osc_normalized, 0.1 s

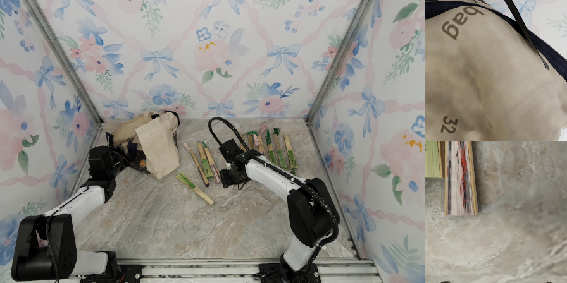R 327 -124 86, 28 9 -96, 29 -96 0, 63. L 426 330 178, 94 10 -33, 25 47 85, 7. Camera -120 -40 889, 63 0 -78, -1 -100 0

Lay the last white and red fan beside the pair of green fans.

[0.020, 0.040, 0.006, 0.000, -0.002, 0.015, -0.35, 0.000, 0.000, 0.000, 0.000, 0.000, 0.000, 1.00]
